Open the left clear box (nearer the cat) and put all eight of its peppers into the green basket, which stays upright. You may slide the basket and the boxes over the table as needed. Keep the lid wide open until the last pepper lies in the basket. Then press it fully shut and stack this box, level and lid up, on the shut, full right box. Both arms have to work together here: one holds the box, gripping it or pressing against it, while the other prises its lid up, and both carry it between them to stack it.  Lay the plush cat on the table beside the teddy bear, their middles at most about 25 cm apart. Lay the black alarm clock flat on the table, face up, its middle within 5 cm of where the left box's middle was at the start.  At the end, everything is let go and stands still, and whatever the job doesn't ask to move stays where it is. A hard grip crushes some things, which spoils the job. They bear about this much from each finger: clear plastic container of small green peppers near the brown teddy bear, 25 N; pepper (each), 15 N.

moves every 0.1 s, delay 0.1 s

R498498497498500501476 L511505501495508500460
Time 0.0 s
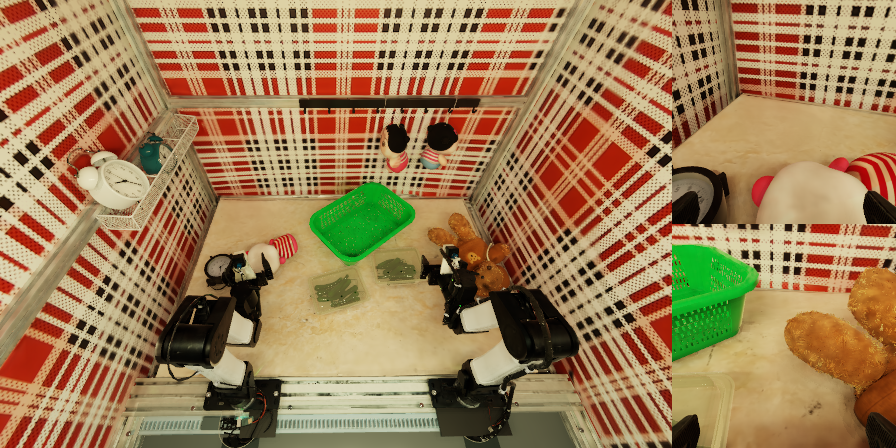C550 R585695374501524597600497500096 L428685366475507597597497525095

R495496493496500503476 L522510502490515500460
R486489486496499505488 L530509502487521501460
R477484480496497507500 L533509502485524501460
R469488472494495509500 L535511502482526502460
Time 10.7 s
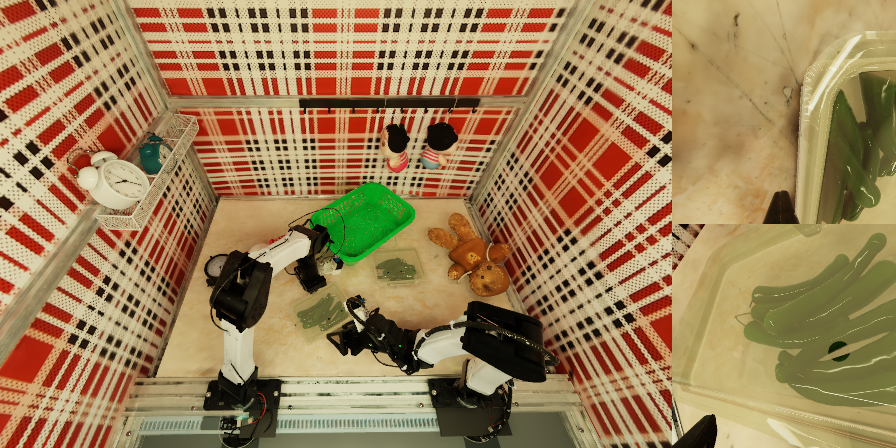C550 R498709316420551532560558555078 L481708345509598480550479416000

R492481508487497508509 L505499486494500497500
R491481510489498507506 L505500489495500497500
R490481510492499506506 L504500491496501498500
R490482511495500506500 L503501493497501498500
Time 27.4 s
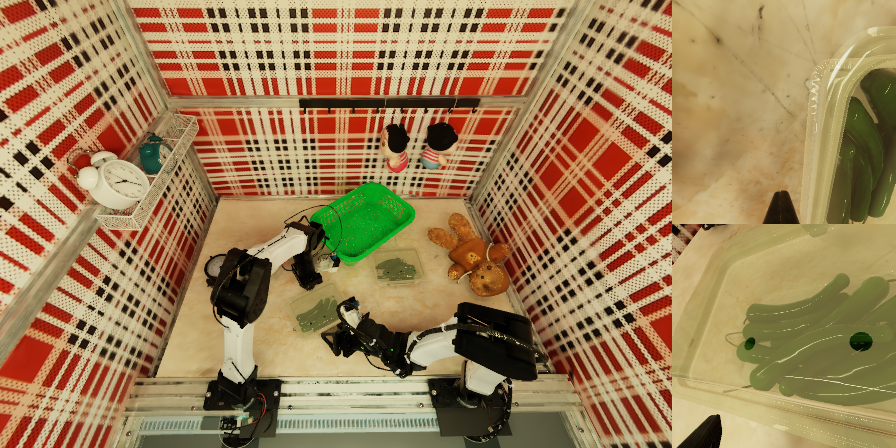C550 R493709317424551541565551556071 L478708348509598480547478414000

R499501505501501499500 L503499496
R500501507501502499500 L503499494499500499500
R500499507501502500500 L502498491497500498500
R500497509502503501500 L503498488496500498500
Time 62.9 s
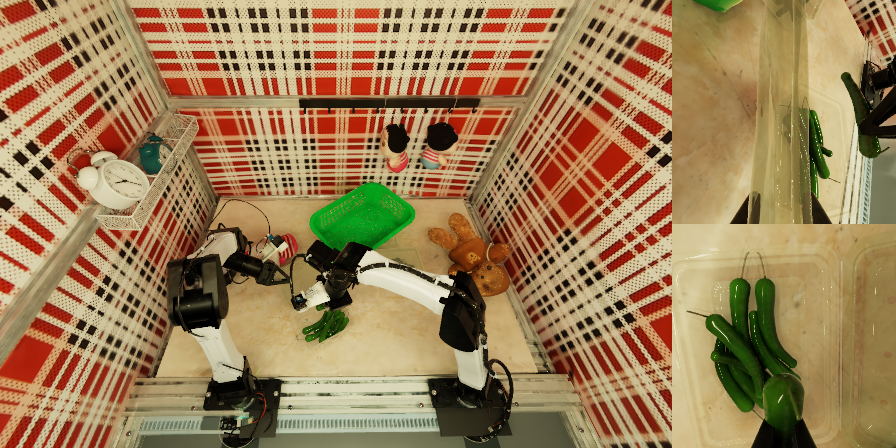C550 R491690328475597497459492591011 L463689348585552491536431437027

R500503501
R500503501
R500503501
R500503500
R500503501
R500502500
R500502501
R503500506501502499500
R505498512502503499500
R512491528503507499500
R517484542505510500500
R524478559507514500500
R528476567508515500500
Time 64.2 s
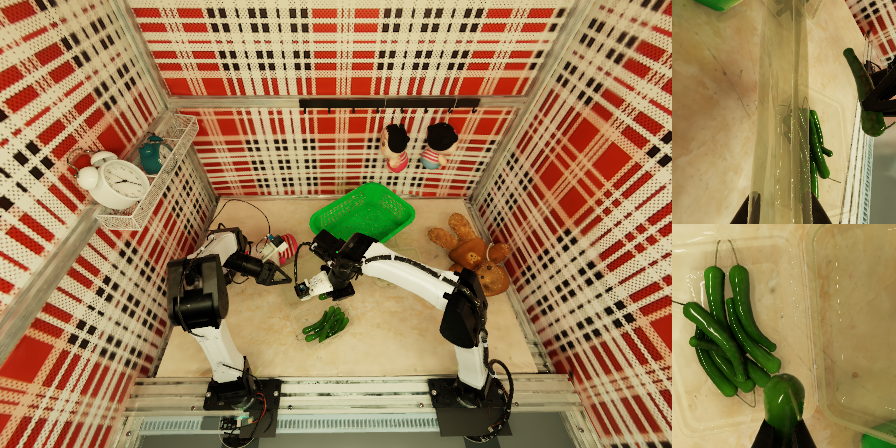C550 R494685337473596502466488593011 L463689348585552491536431437027

R531477572508516499500
R531481573508515498500
R532489574508515497500
R532495576508514496500
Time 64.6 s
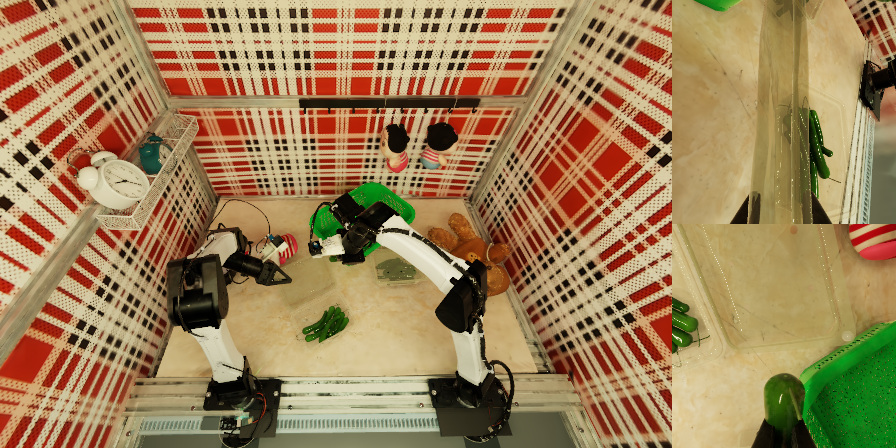C550 R502674362470594518485477596011 L463689348585552491536431437027

R531507577508514496500
R530516579509513497500
R529534573507512496500
R526545570507510497500
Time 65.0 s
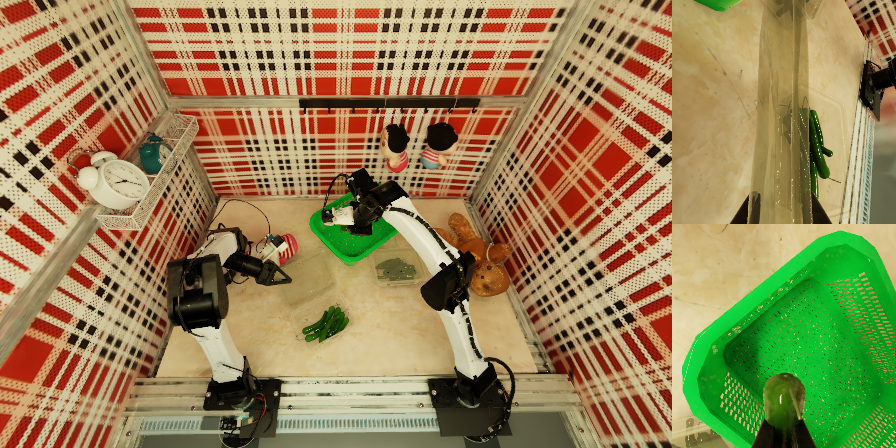C550 R511673388473591532501467594011 L463689348585552491536431437027

R516555558506507497500
R507558549507505498500
R498561536506503499500
R493565529504501499500
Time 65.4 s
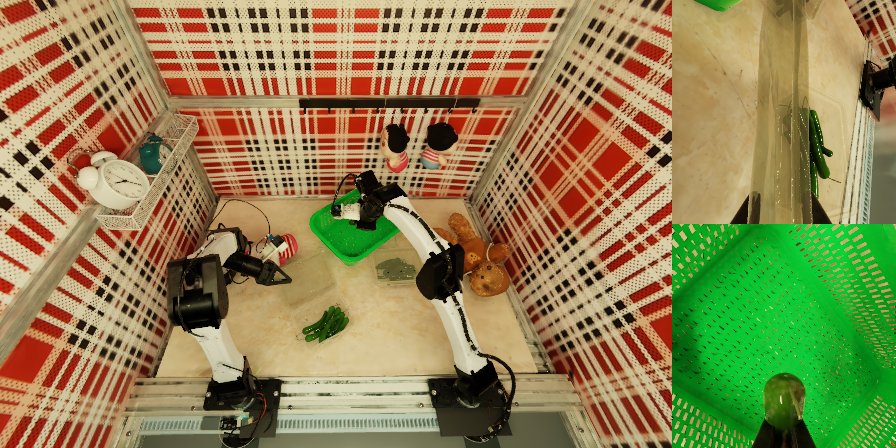C550 R519688404478590537508464593011 L463689348585552491536431437027

R491566525504501499500
R492566523503501499500
R495554516
R496540514
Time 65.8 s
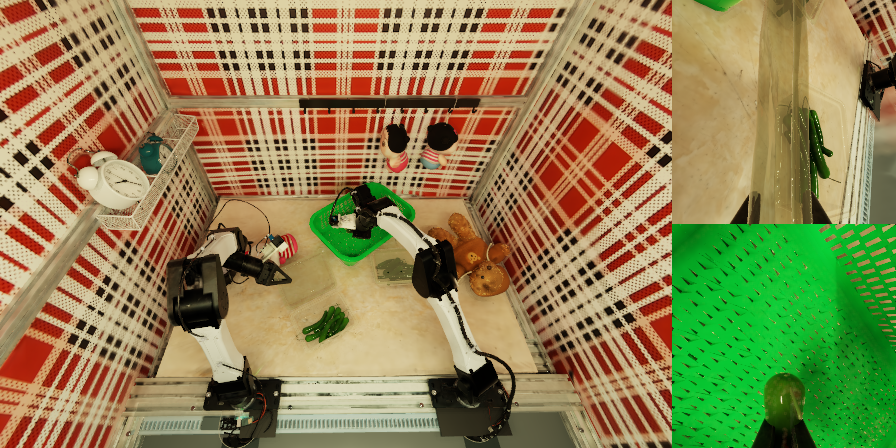C550 R517707409479591537508464593011 L463689348585552491536431437027

R497524510503500500527
R498514508503500500527
R500514505501500499514
R501515501
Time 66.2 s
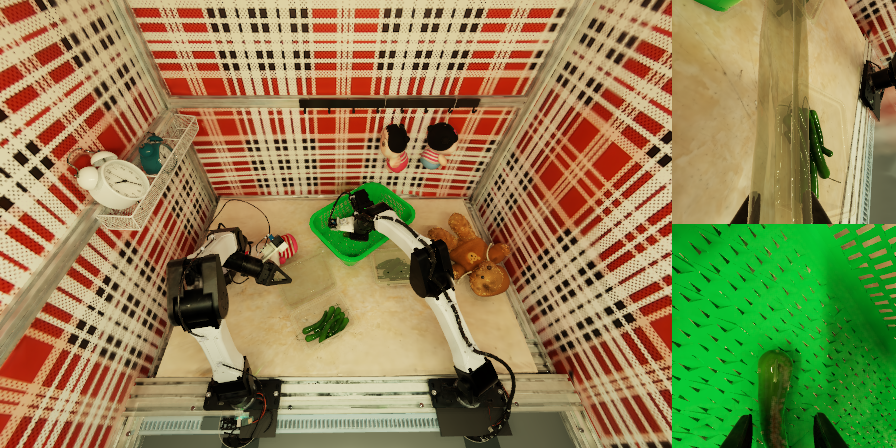C550 R515711411478589539509462592037 L463689348585552491536431437027

R503509498
R504504495498500497500
R506485490498500497500
R508466486497500497500
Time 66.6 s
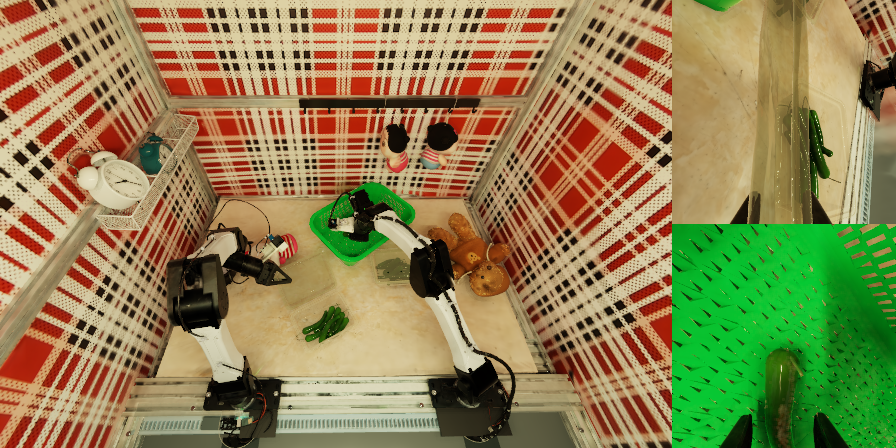C550 R516712410478590538508463593037 L463689348585552491536431437027

R507437481499500499500
R504410479502499502500
R495410458500495503500
R487422439497492504500
